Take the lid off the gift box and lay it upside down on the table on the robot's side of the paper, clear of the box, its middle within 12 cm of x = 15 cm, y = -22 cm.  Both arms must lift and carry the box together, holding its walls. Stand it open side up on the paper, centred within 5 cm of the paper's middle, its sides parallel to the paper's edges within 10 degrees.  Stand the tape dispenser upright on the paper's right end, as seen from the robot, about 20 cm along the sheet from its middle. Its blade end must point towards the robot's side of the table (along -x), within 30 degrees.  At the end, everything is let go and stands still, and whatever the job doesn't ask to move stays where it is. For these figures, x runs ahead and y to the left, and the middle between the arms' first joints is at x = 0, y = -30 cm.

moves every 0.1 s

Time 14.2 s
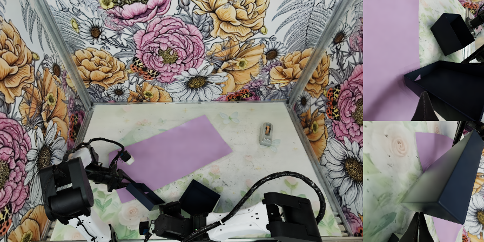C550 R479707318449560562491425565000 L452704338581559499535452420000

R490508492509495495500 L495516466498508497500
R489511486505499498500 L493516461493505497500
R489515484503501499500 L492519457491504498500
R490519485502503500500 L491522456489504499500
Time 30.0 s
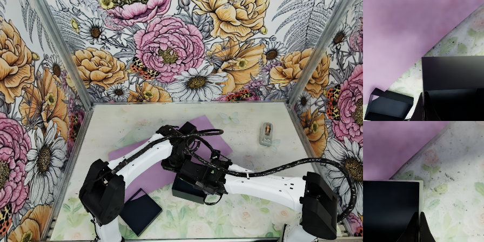C550 R524696340507589545597505475002 L496696349507600506597494474003

R478504541498480499500 L475503524498481502500
R477506542498480499500 L475505525498481502500
R478508542497480499500 L477507526497481502500
R478509541497480498500 L478509525496481502500
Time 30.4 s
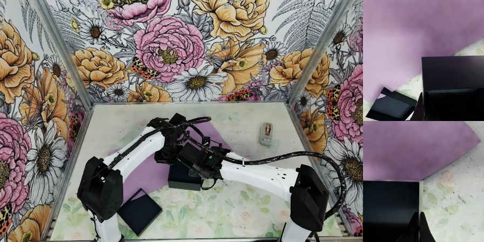C550 R518695353499588547600505491002 L489694357506599509599494490003

R477511542496480498500 L478510526496481502500
R476511542497480498500 L479510526496481502500
R476512541497480499500 L479511525496481502500
R476514541497480499500 L480513525496481502500
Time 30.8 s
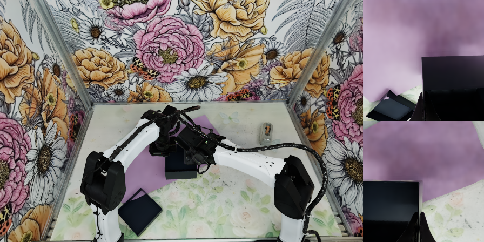C550 R512695366493589546600505506002 L482694366505599509600495506003

R475515541497479499500 L480514525496481502500
R475516541497480499500 L481514525497481501500
R474519541497479499500 L481517525497481501500
R474521540497479499500 L482519524497481501500
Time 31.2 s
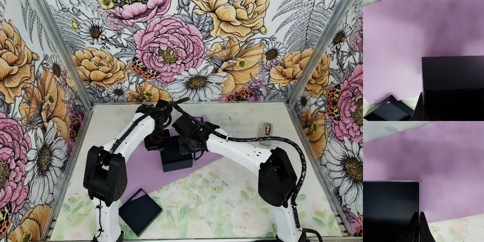C550 R505696379487589544598504522002 L476695374503600509597495522003

R476523538497480499500 L485521524497482501500
R478531534497480499500 L488529521497483501500
R480539530497480499500 L490537518497483500500
R482542526497481500500 L492539515497484500500
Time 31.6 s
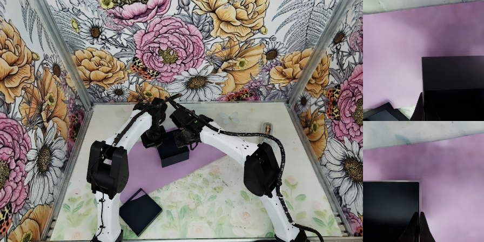C550 R500701390481589542593503535002 L471700380501600509593496536003

R486540518497485500500 L495538511498488500500
R490538509497489500500 L498536506498492500500
R493533504497492500500 L500531503498494500500
R495530502498493500500 L500528502498496500500
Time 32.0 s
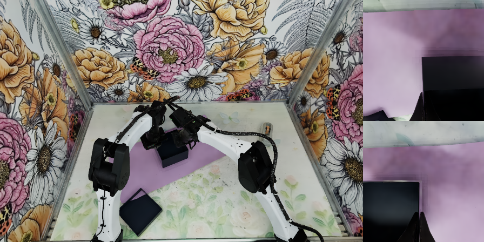C550 R498707393479589541591502541002 L470705382501600509591496542003

R495529501497494501500 L501527502498496500500
R496528500497495501500 L501526502498497500500
R496525500497495500526 L501523501497497500526
R496524500497495500526 L501521501497497500526
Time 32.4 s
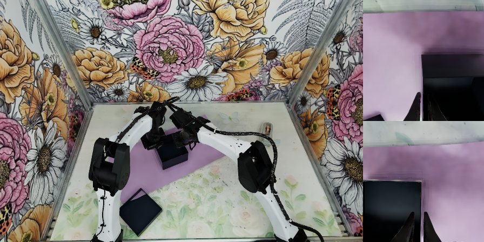C550 R498708393479589541591503541019 L470707383501599510590495543019

R496523500497495500516 L500521499497497500516
R496523500497495500500 L500521496495498501500
R496523500497495500500 L500521495495499501500
R498522499497495499500 L499520493495499501500
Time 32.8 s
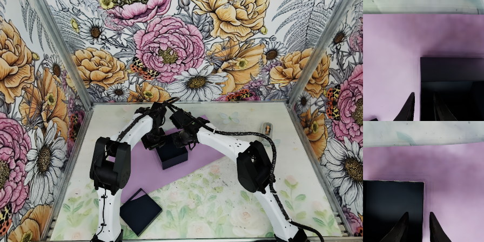C550 R497711394477589539590504543027 L470710383501600509589495544028

R500511497497496499500 L500507493496500501500
R501496496499497499500 L501493494
R503477496 L502477494
R506465494 L502465492
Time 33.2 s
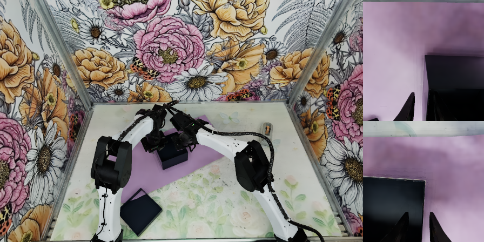C550 R498714393478591536589504545027 L470711381500600505589498545028

R509453493 L502454491
R510439494 L501445489
R507438498504500503500 L500452490503501499500
R504443500505500504500 L500462492503501499500
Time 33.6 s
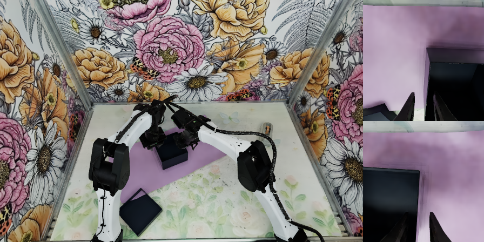C550 R500709391480592534589503545027 L469703380500600505589498546028

R502456499504500504500 L501474494
R501467498503500503500 L502481496
R501470498503499502500 L503482498503501499500
R500470499503500502500 L503482500504501499500
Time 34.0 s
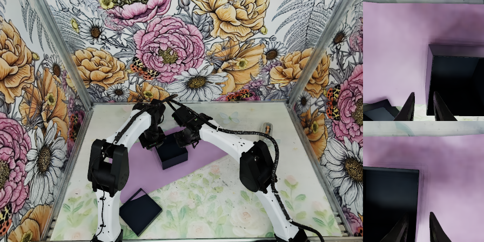C550 R501706391479592534589503545027 L469701379500600504589499546028

R500470500504500503500 L503483500504501499500
R499475501504500503500 L503485500503501499500
R499485500 L502491500
L501498499
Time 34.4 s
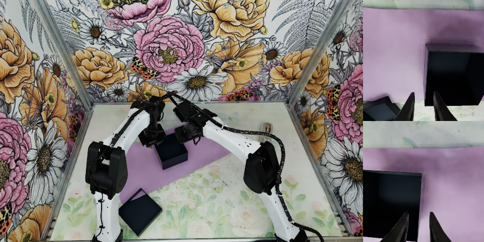C550 R500697391476589538589505545027 L470696379501600508589496545028

R500508500 L500503499
R500510499 L500504499
R500510500 L500503500
R500509500 L500503500
R499509500 L500503500
R499509500 L500503500
R499509500 L500503500
R499508500 L500503500
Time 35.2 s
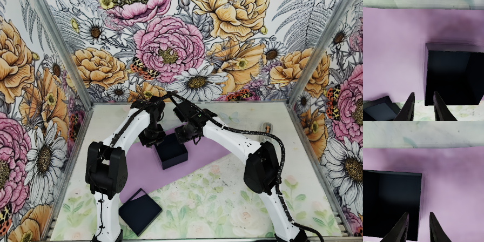C550 R500697391476589538589505545027 L470696379501600507589496545028

R500508500 L500503500
R499505500 L500503500
R499502500 L500503500
L500503500
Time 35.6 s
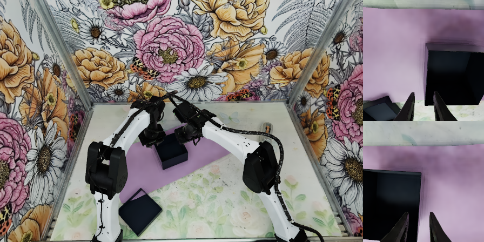C550 R500699391477590537589505545027 L470696379501600507589496545028

L500503500
L500503500
R514495504501502498509 L496501487500500501500
R527491508503505496509 L492498473501500501500
R541489509503507496514 L490495464502500501495
R552485510504509496509 L491483467506501500495
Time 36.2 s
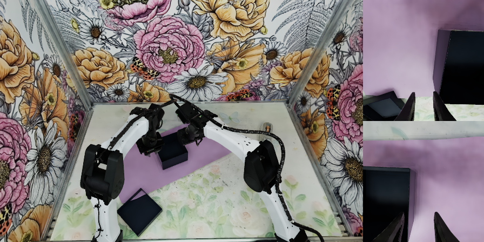C550 R507703392482592535591502542042 L468700369499600503590499544025

R553474511506510497505 L493480475508501499494
R549464513509509499508 L493486477507501500494
R547464512510509500508 L493492476505501501494
R546471509509509500500 L493494476505501501500
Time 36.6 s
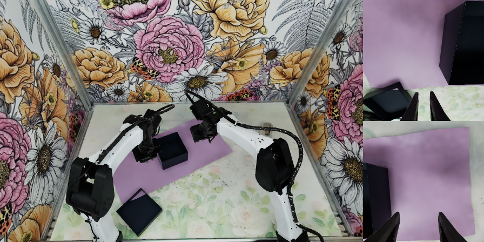C550 R520700395487591539594499534051 L466697361501600506590497543017

R549476508508509500507 L494494477505501501500
R549478508507510500507 L494493477505501501500
R548478508507509500500 L495494479505501501500
R548478508508510500507 L495496478505502502495
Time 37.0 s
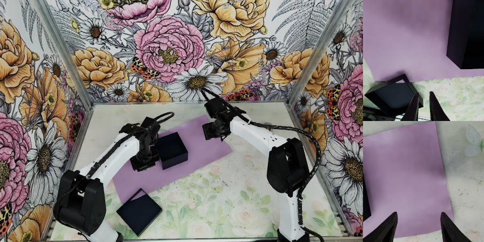C550 R534699397492591541597498525058 L465696352501600508592496540017

R548479507508510500507 L495497478505502502495
R548480506508510500500 L495497479504502502500
R548480506508510500507 L495497480504502502500
R549481506508510501507 L494499480504502502500
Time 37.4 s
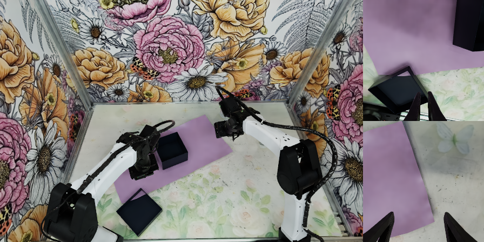C550 R551698399496590544599497513069 L465697343500600509593497535012

R548481505508510501500 L494500479504502502500
R548482505508510501507 L495501479504502502495
R547483505508510501506 L496501480504503502495
R545484505508509501500 L496502481504503502500
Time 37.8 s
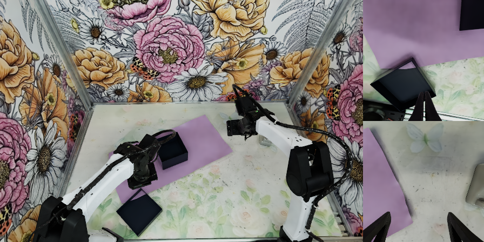C550 R566698400501588547600498502076 L465698335500599510595497531004

R545486505508510501507 L495503481504503502496
R545486504509510501507 L495504481504504502500
R544486504509509501500 L496504482504504502500
R544486504509509501500 L496506482504505502500
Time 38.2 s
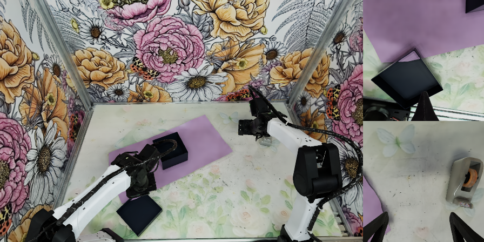C550 R579699401506587549600498492083 L464699329499599511597498525000

R544486506509509501500 L496507483504505502500
R540487505509508501500 L496508484504505502507
R528486503508506501500 L496505490504503502500
R522486503508505500500 L497506493504503502500
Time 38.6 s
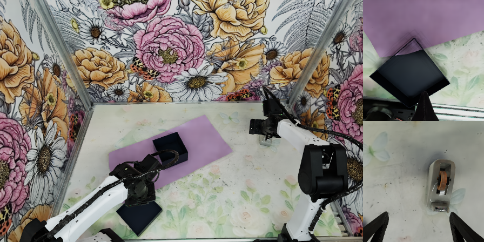C550 R593701403512585551598498480083 L464702322499599513598499517000

R519486503508504500500 L497506495503502502500
R519487503508504500500 L497507494503502502500
R520487502508504500500 L497506495503502502500
R517486502508503500500 L497505497504501501500
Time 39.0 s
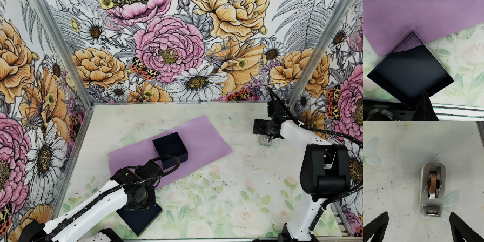C550 R598702404513584553597499477083 L464705319499599513599500513000

R513485502507502499500 L497504498504501501500
R511485502507502499500 L497503499504500501500
R511485502507502499500 L497502499503500501500
R511486501506502500500 L497503500503500502500
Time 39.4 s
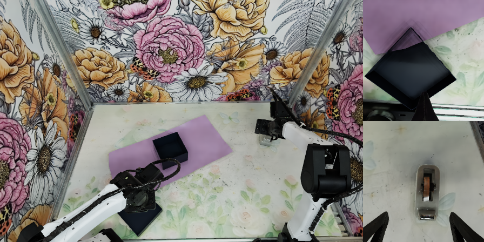C550 R601703404515583554597499475083 L464706318499599514599500511000

R511486500506502500500 L497503500503500502500
R508485501505501500500 L497502500503500501500
R505486500505501499500 L497501502503499501500
R503486500505500499500 L497499503503498501500
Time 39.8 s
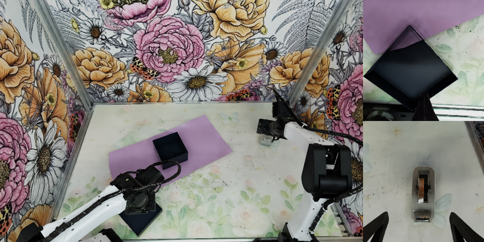C550 R603703405516582555596500473083 L464706317499599514600500509000

R503486500505500499500 L497500503503498501500
R502486499504500500500 L497500502
R502486499504500500500 L497500502
R502486500504501500500 L498499502
